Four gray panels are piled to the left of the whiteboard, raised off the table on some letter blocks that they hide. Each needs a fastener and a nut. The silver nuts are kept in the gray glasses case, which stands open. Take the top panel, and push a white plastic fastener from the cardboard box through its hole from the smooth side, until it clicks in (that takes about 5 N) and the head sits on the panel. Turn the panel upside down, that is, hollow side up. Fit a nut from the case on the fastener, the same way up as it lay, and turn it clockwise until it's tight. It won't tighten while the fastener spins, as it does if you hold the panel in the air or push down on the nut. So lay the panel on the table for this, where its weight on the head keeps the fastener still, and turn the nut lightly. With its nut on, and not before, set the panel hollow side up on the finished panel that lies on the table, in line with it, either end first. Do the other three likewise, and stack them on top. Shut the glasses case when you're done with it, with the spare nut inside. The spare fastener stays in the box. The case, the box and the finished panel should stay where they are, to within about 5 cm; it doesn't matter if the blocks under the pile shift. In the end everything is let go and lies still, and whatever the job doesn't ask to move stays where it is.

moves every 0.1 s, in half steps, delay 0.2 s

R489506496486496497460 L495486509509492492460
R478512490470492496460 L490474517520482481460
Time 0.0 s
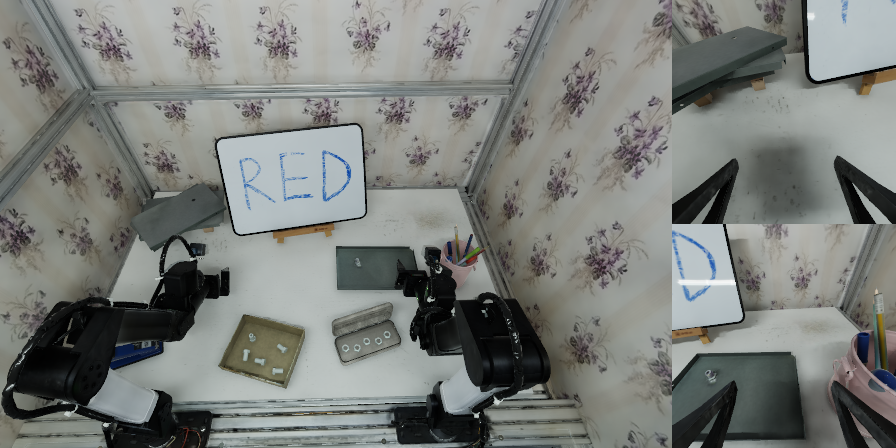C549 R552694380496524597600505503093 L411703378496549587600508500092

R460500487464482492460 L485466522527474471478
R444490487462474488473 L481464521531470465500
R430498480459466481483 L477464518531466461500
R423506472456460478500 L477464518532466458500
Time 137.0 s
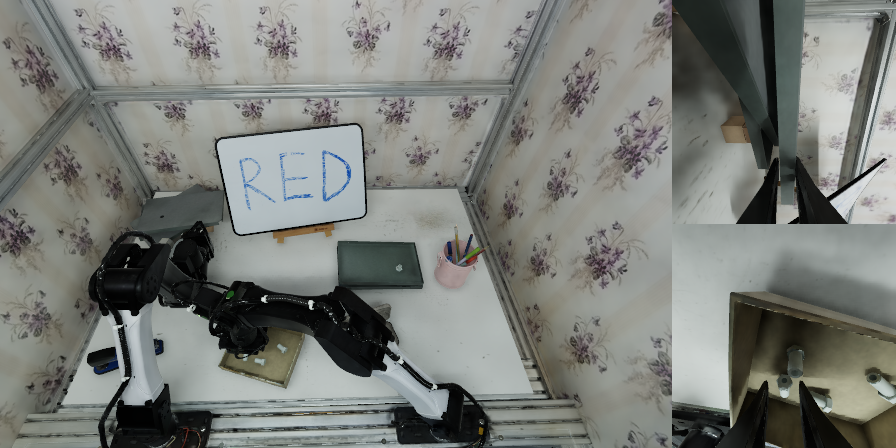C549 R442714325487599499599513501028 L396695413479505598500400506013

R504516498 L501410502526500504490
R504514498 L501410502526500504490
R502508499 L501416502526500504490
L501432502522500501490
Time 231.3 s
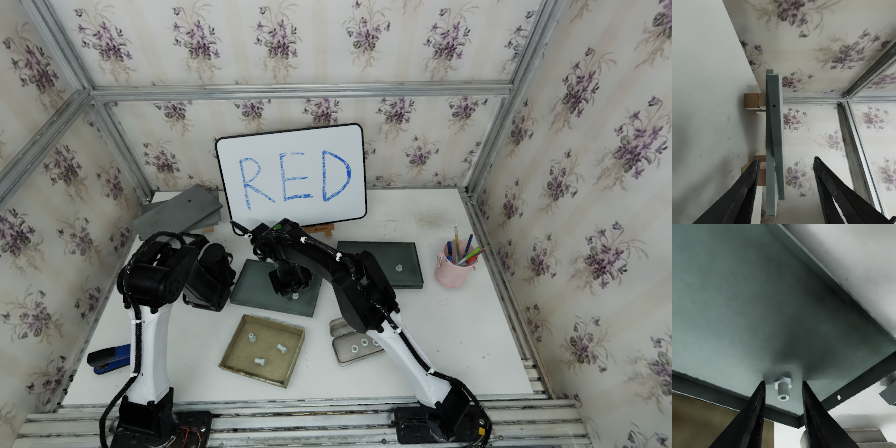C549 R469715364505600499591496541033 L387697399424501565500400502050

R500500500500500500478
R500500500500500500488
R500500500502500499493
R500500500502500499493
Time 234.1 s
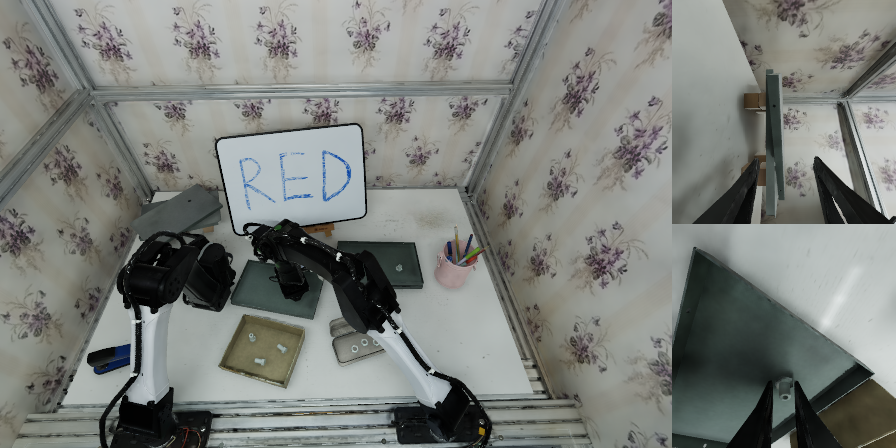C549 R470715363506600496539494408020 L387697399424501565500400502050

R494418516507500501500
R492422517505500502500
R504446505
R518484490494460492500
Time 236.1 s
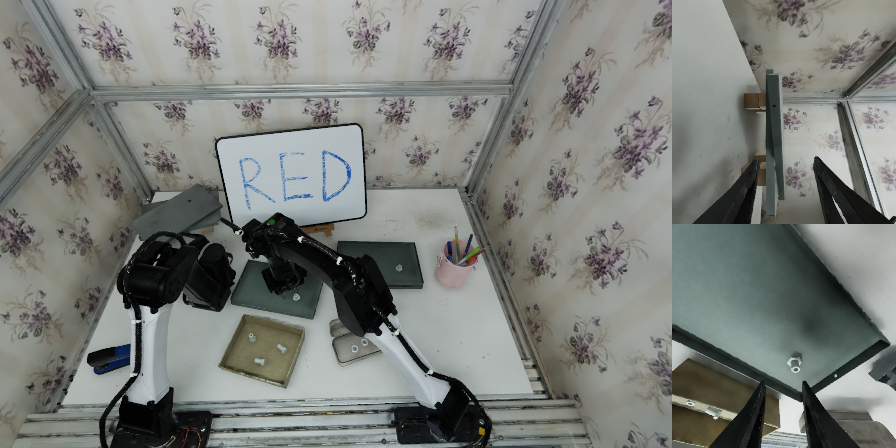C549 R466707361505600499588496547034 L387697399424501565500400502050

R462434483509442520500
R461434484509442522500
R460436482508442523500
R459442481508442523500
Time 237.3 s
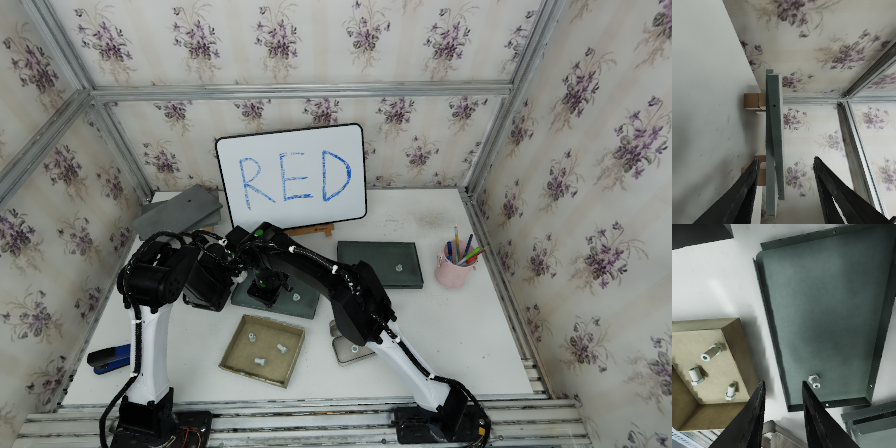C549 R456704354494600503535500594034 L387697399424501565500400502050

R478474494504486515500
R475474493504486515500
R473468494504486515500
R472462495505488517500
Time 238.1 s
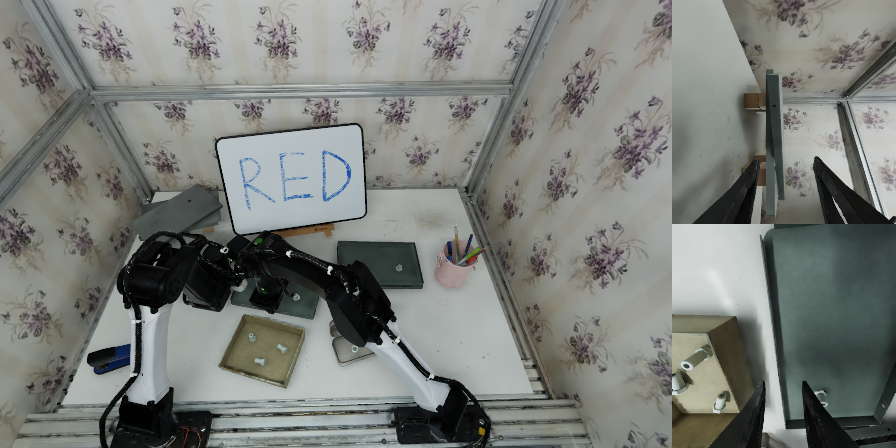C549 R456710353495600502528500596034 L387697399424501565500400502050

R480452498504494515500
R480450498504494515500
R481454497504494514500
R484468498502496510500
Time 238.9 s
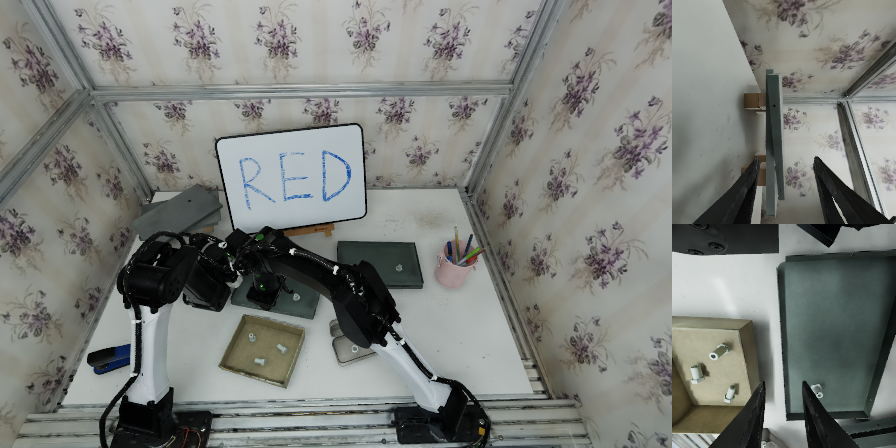C549 R454704353488599503525500597034 L387697399424501565500400502050

R497502503
R499502503
R501506502
R502508499
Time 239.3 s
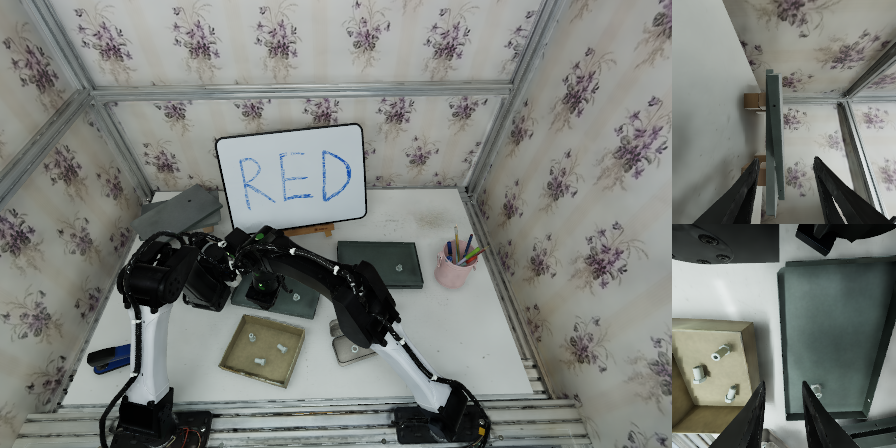C549 R453703353487599503524500597034 L387697399424501565500400502050

R502508499
R504508500
R504508498
R504508498
R504508498
R502508499
R502508499
R502508499
R502508499
R499528507499496503500
R497544512501494506500
R497544512499494507500
R498540510501494506500
R496528515501494508500
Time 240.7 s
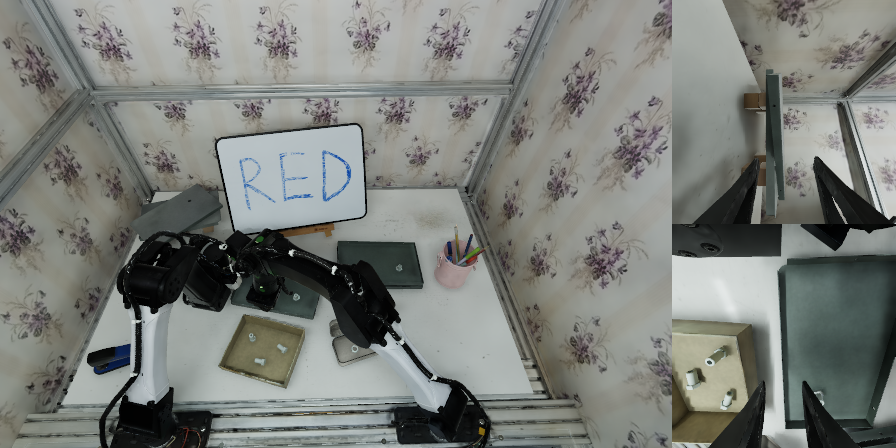C549 R453708353488599502523500597034 L387697399424501565500400502050

R501530513501496506500
R502522510
R503518507499498503500
R503514503
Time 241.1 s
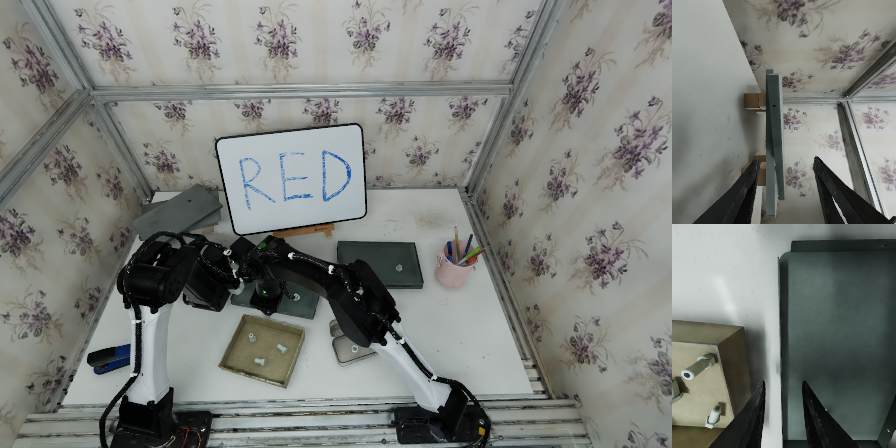C549 R453713353486599502521501598034 L387697399424501565500400502050

R505516502
R511522500497498499500
R511520500
R507514501
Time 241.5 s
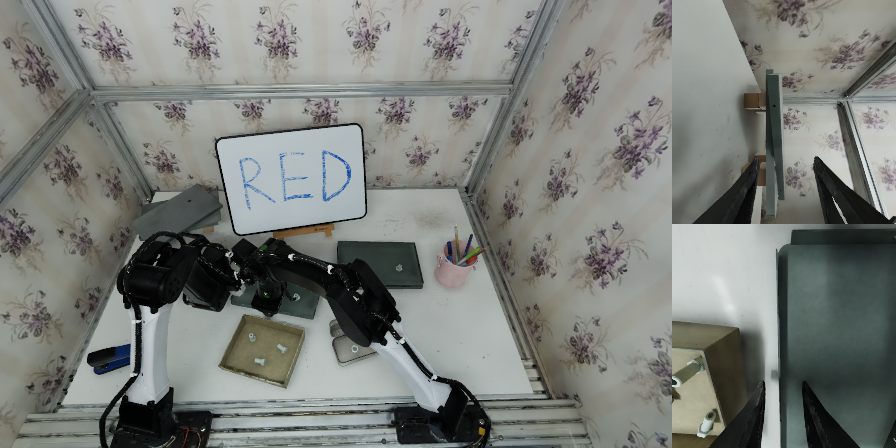C549 R454715353486599502520501598034 L387697399424501565500400502050

R505512502
R505512502
R505512502
R505512502
R505512502
R505512502
R507512501
R505512502
R505512502498500501466
R505512502497500499466
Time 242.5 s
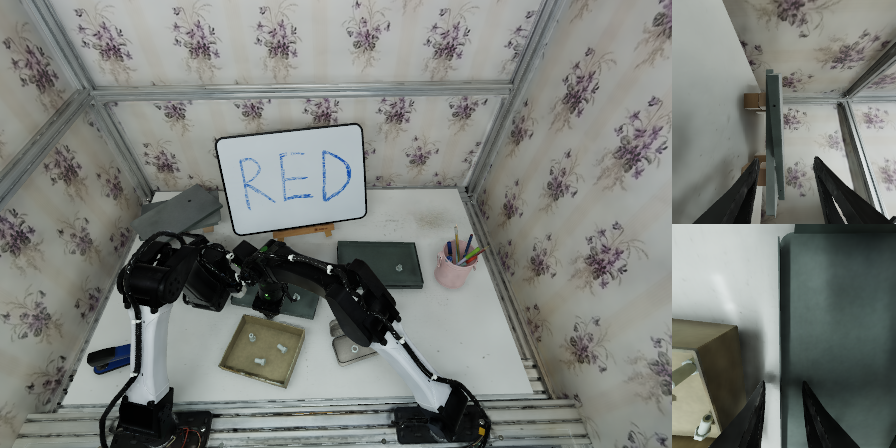C549 R454716353487599501520501598034 L387697399424501565500400502050

R507512497496500500488
R509512501
R509512501
R509512501
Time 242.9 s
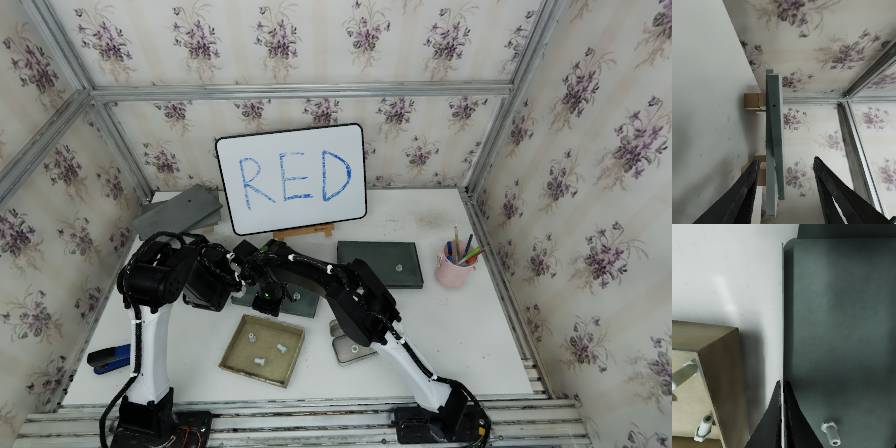C549 R454716353486599501520502598002 L387697399424501565500400502050

R509512501
R509512501
R510512502
R510512502
R509512501
R509512501
R509512501
R509512501
R517488495495500493499
R526462489493500490499
R526438489493500490499
R524418490493500490499
R513410499
R503412507503500501499
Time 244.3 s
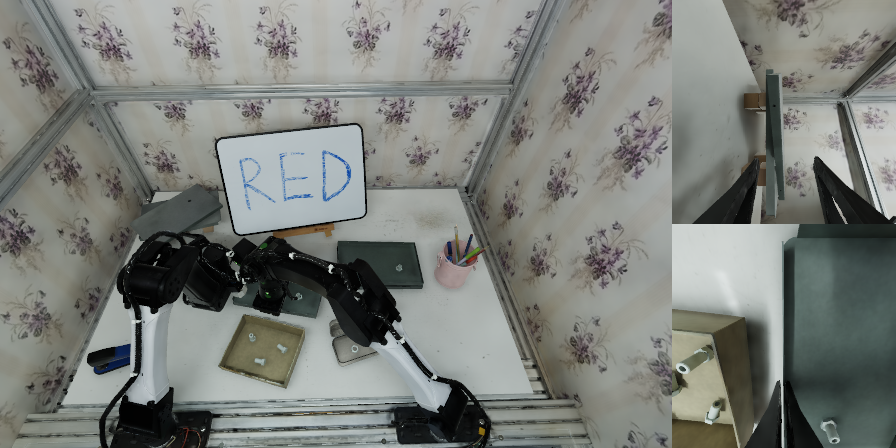C549 R456713351490599498520504598002 L387697399424501565500400502050

R508422508
R511428506501498502499
R535420522503492507499
R559410536504484514499
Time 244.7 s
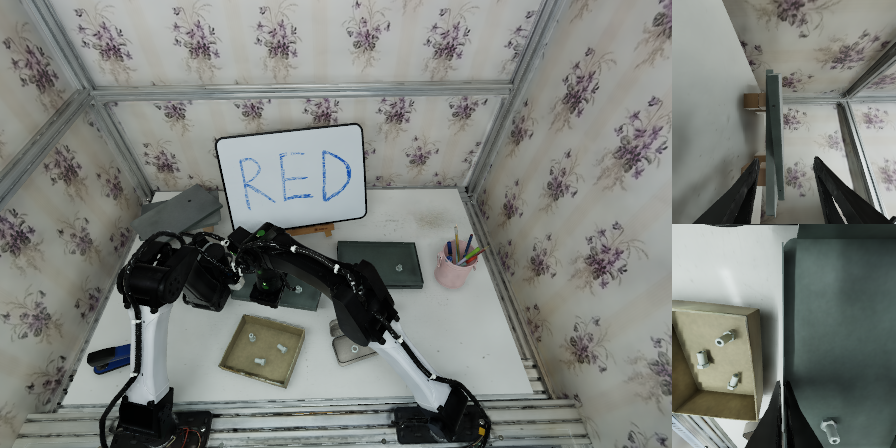C549 R456703351492600496520506598002 L387697399424501565500400502050

R581414541504482514499
R590406542506482515499
R588404534508480514499
R555420516508482514499
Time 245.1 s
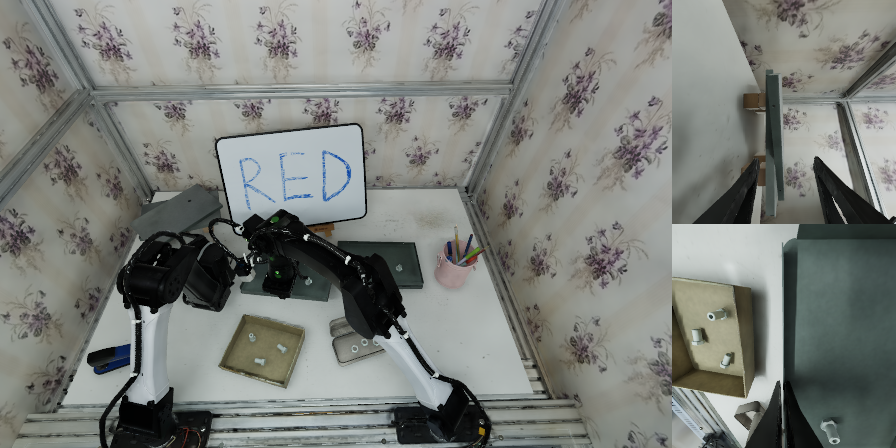C549 R465699356491599492516510598002 L387697399424501565500400502050

R553434512507482512499
R563444514507482510499
R578446519507482510499
R559442520511486511499
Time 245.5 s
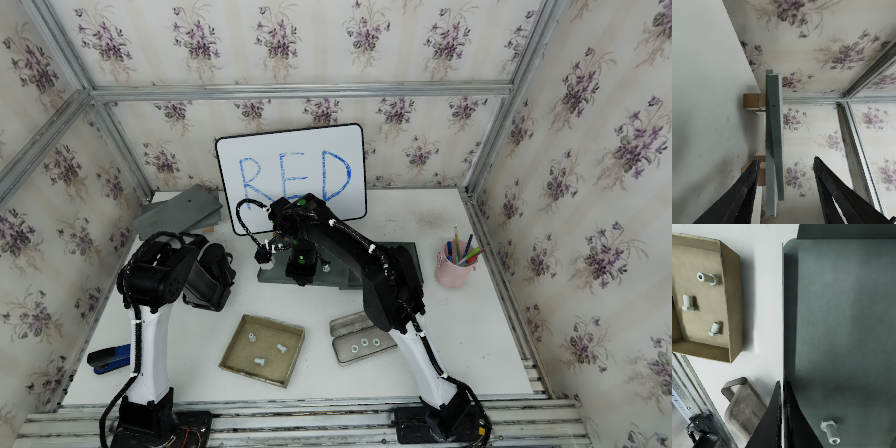C549 R476694360489599490510511599002 L387697399424501565500400502050

R560442524514488513499
R562448523516486513499
R575454522515486511499
R553452523515490511499
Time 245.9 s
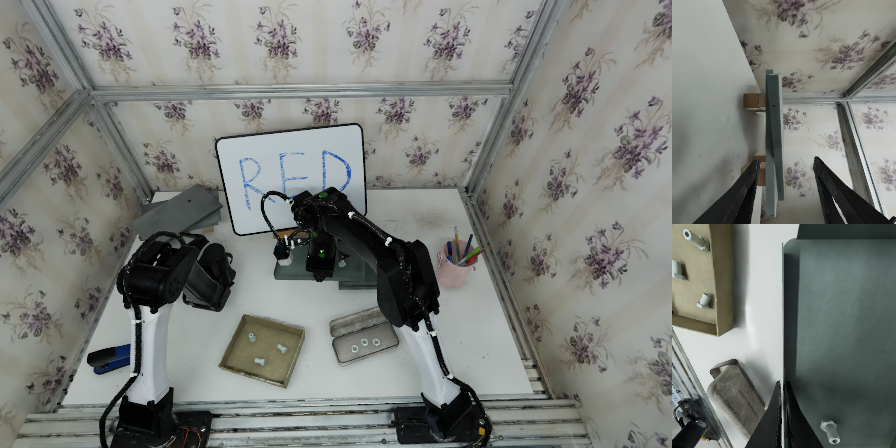C549 R486693363489599488506512599002 L387697399424501565500400502050

R558456528518490512499
R561460526520490511499
R575466522520488511499
R554460520519492509499
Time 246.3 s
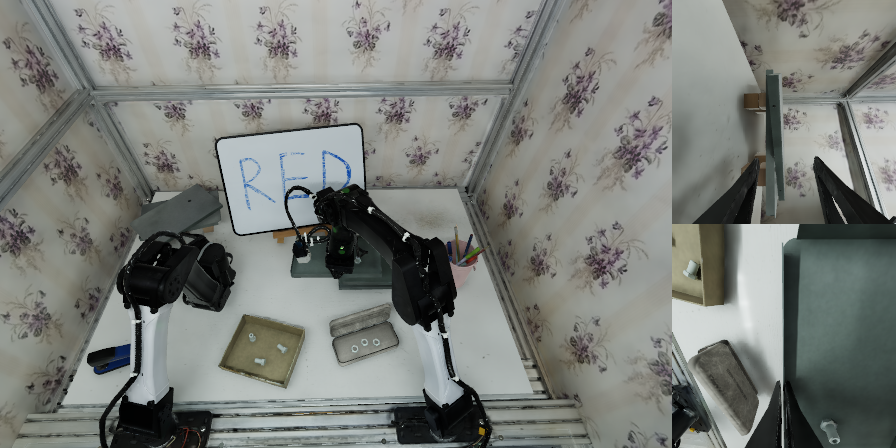C549 R498693366488599488502512599002 L387697399424501565500400502050

R557464526521492508499
R559470531525492509499
R571476528525490507499
R557470526522494506499
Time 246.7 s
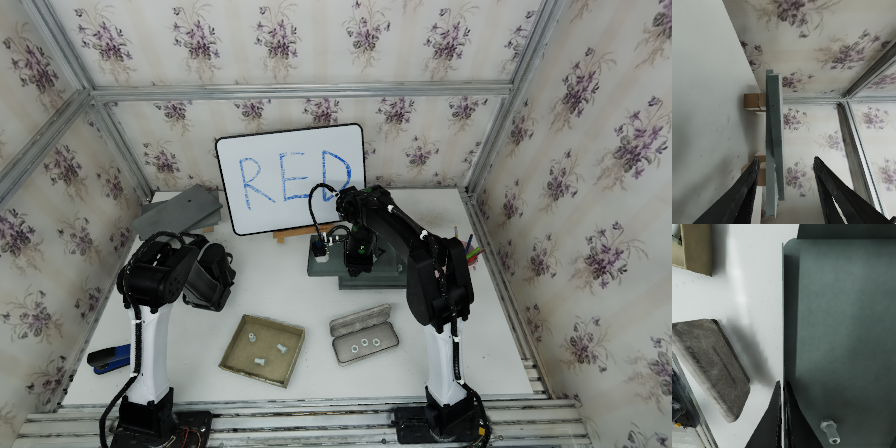C549 R509695368487599490500510599002 L387697399424501565500400502050

R550474526522494506499
R541478526524494505499
R538482518522492506499
R537480519519494505499
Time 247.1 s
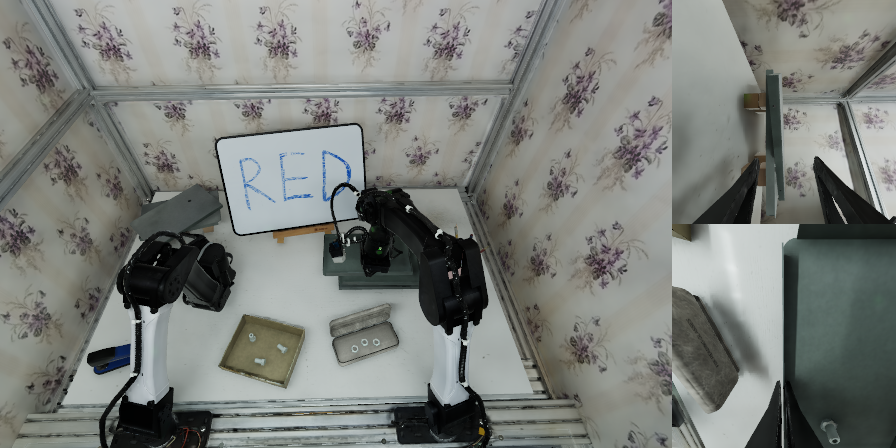C549 R519697370486599492500508600002 L387697399424501565500400502050

R526472519519496505499
R514472518519496503499
R507474510517496504499
R507476506514498503499
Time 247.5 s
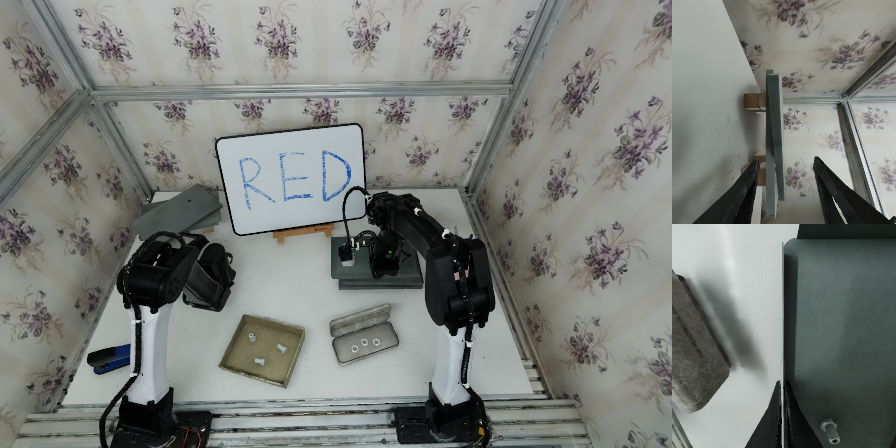C549 R525701370485599493498507600002 L387697399424501565500400502050

R509476505512498503499
R507476506514498503499
R507476506514498503499
R506480504512500502499
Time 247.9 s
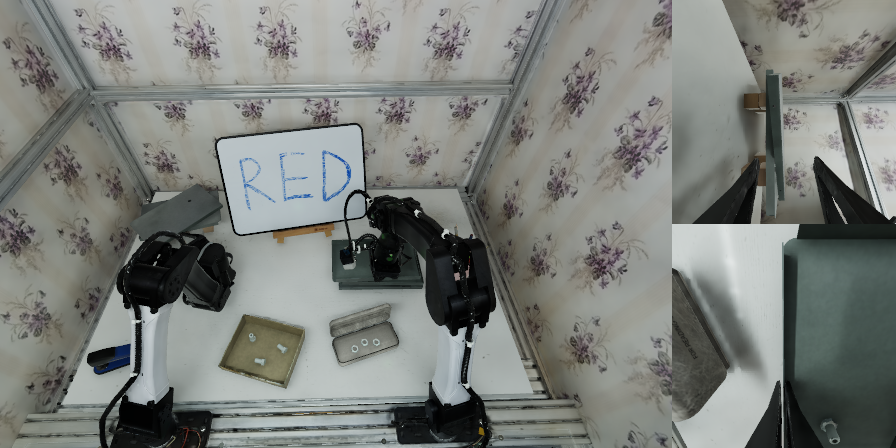C549 R525703369485599493497507600002 L387697399424501565500400502050

R506476508512500502499
R505474507510500502499
R505472507510500502499
R505472507510500502499
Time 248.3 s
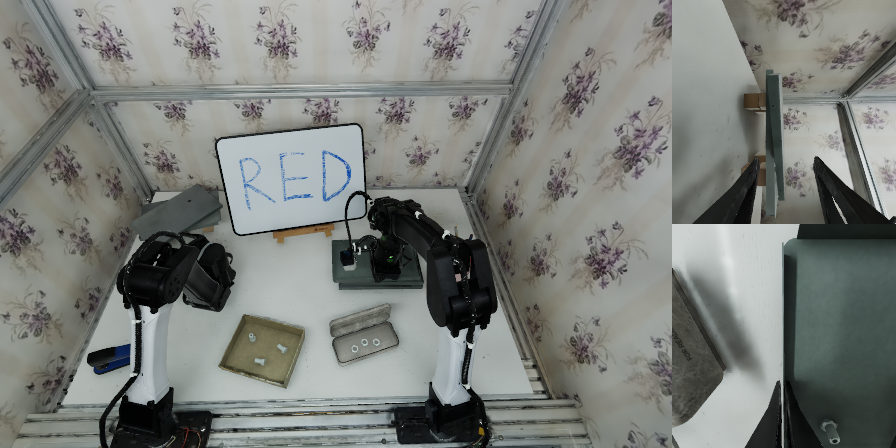C549 R525704370485599494496506600002 L387697399424501565500400502050

R505472507510500502499
R505472507510500502499
R502474506509500501499
R502478506509500501499
R500486504
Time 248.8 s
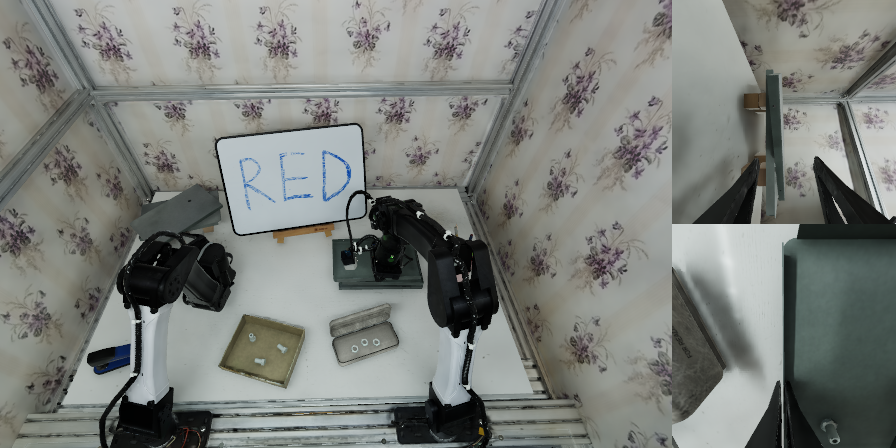C549 R526703370485599495496504600002 L387697399424501565500400502050

R501494502
hold
hold
hold
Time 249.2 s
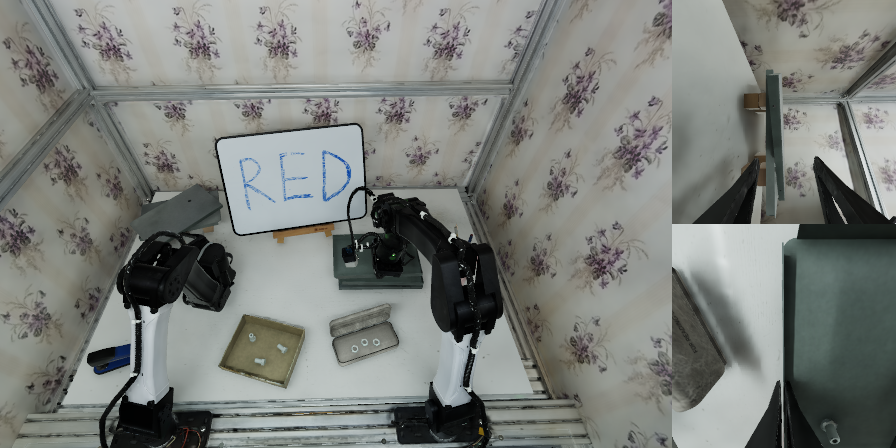C549 R526700370484599498496501600002 L387697399424501565500400502050

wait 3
R499514498
R500524500
R500524500
R499522507
R496520511
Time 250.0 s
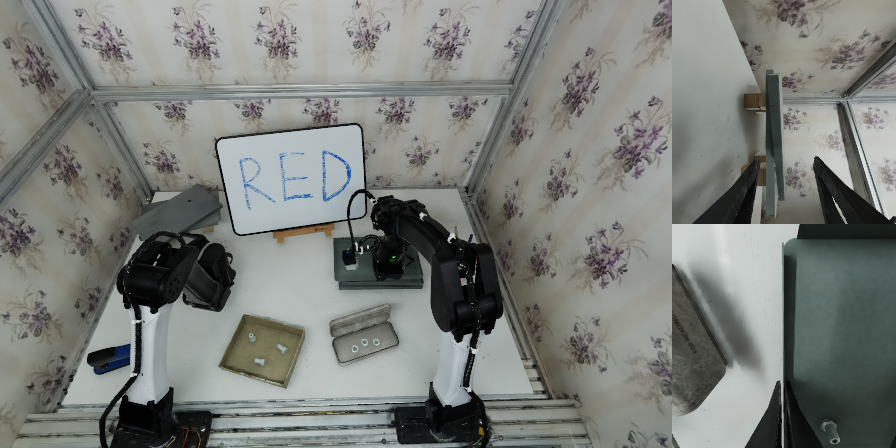C549 R527702369485599497496503600002 L387697399424501565500400502050

R496522511
R498522510
R498524510
R498526510
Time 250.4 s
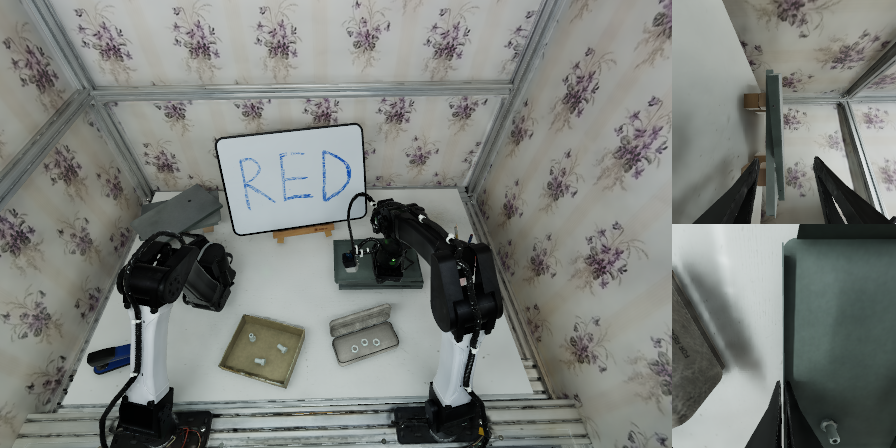C549 R527704369485599497496502600002 L387697399424501565500400502050

R497524508
R497522508
R498518505
R498518505
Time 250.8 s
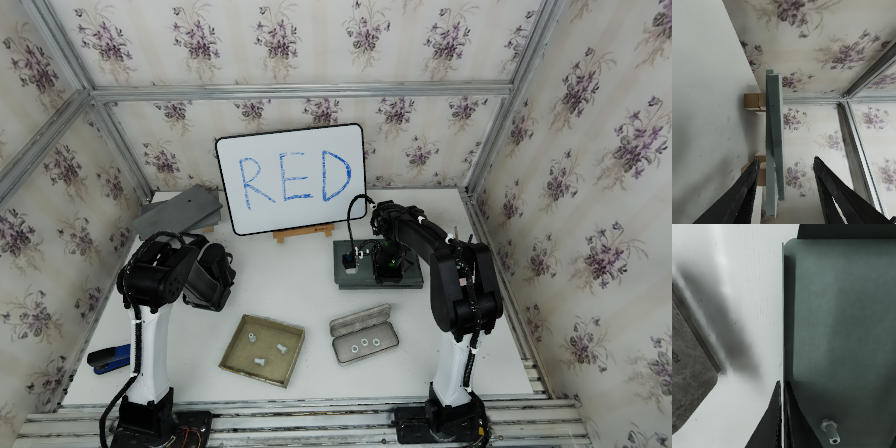C549 R527705369485599498496501600002 L387697399424501565500400502050

R498518505
R498518505
R499518503
R499516503
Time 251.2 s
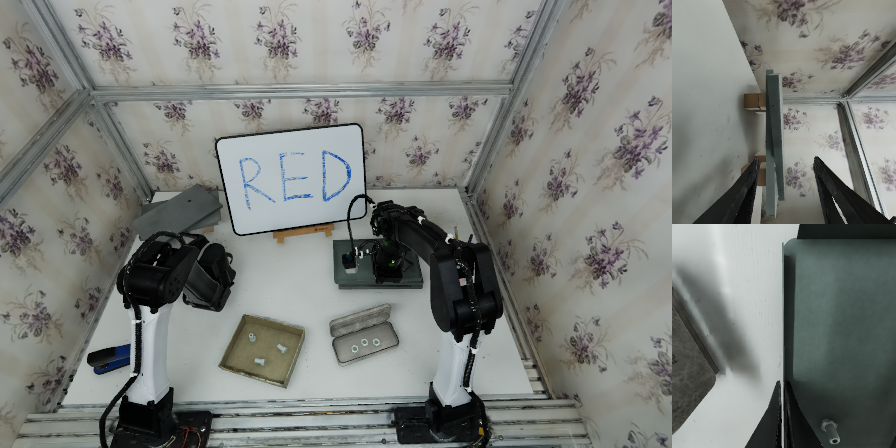C549 R526706370484599499496500600002 L387697399424501565500400502050

R500514500
R501512497
R503506497
R505506496
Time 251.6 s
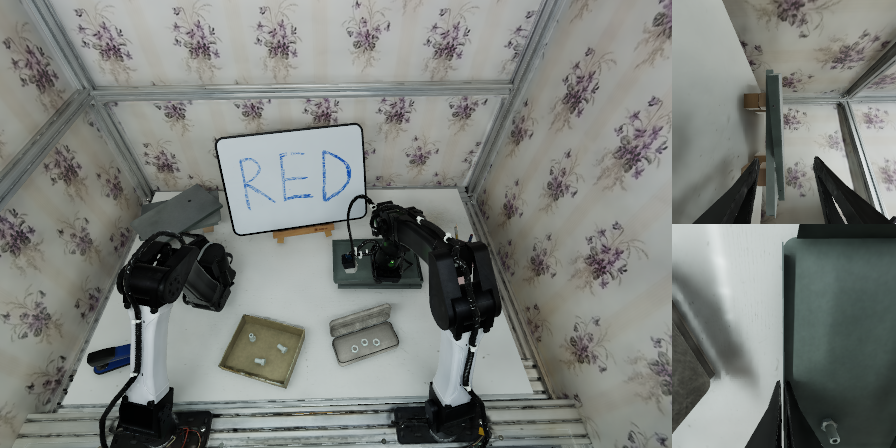C549 R526707371484599499496500600002 L387697399424501565500400502050

R505506496
R502506495
R502506495
R502506495
R503502497497500499527 L486508517500504500500
R502498499496500500527 L473514533500508500500
R499484494494500501518 L462518543498508501500
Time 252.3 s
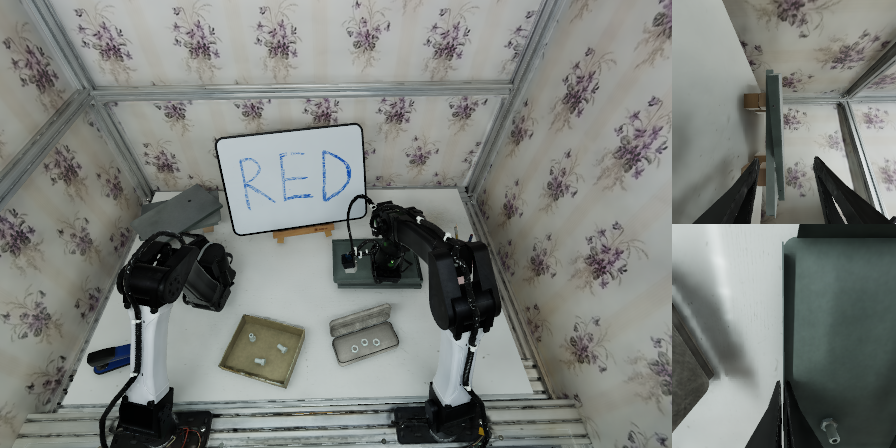C549 R526707371484599499496500600006 L387697399424501565500400502050

R499466492496500500500 L458520544498506501500
R500444489496500500500 L462514538
R499426483493502499500 L466508537498502501500
R477416477495508498500 L478506525
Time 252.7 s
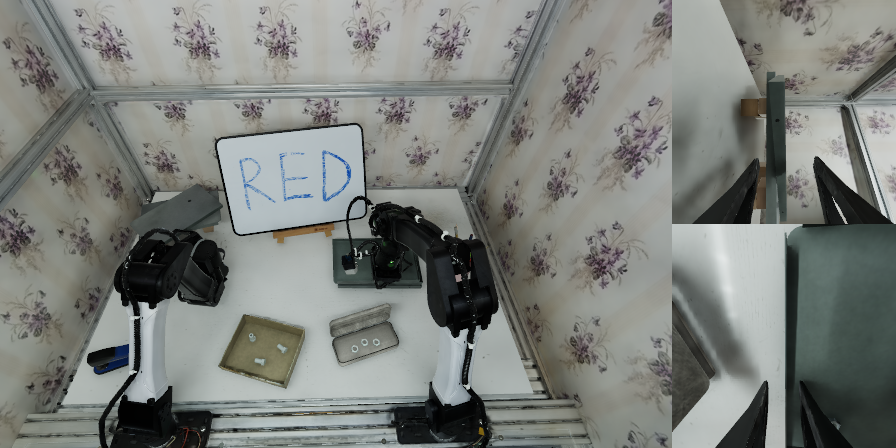C549 R527708370486599497496503600028 L380699403424501565500400501050

R454412474497514497500 L490508517
R451424473498514496500 L499512509
R440434467498518496500 L501512506
R437444464498524496500 L501512506
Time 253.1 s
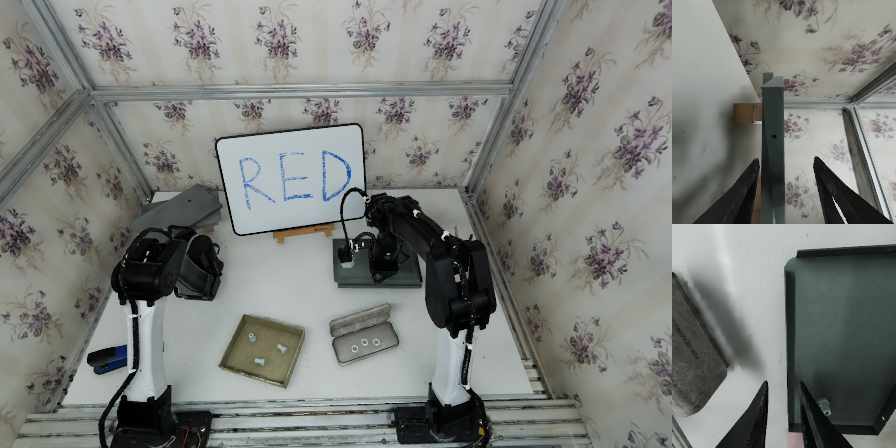C549 R523700370488599495498504600028 L377698406424501565500400500050

R427448462498528496500 L501510506
R419452459501530497500 L498508505
R421458458501534497500 L497502503
R425466458501534497500 L499500503
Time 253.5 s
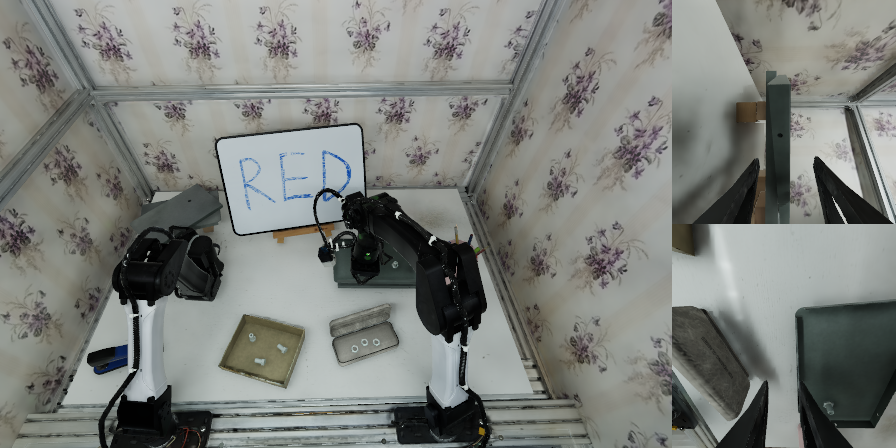C549 R512695365492600496506505600028 L377700407424501565500400502050

R426472455499536498500
R426478454499536498500
R429482452499536498500
R430484447501536497500
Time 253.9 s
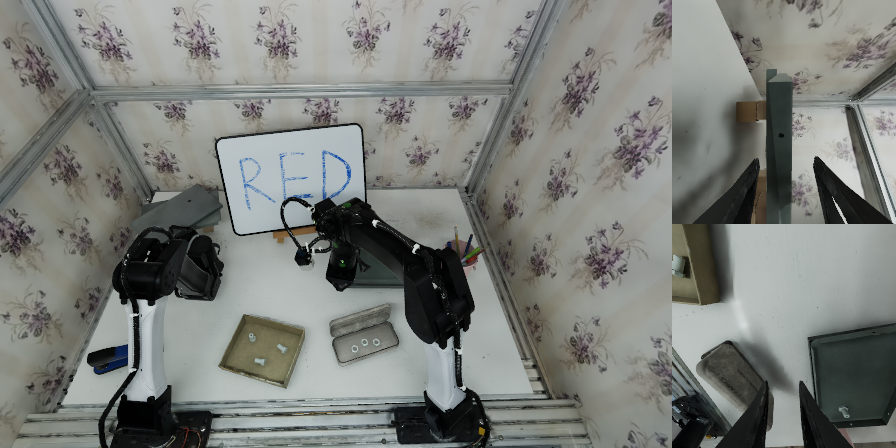C549 R499693359494600497518504598028 L377700407425501566500400502050

R433484444501538497500
R434484443502536499500
R436486442502536499500
R437488440502538499500
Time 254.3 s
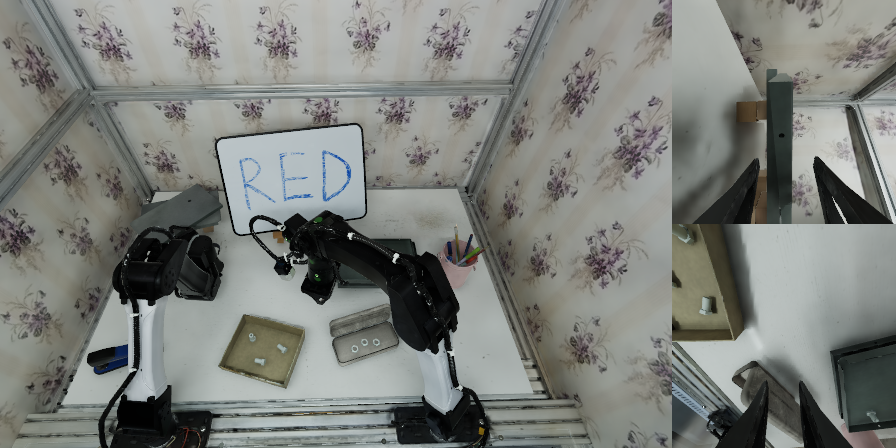C549 R487694350498600498531503595028 L377700407425501566500400502050

R438490442502536499500
R439492439503536501500
R442492440503536503500
R446492445504534505500
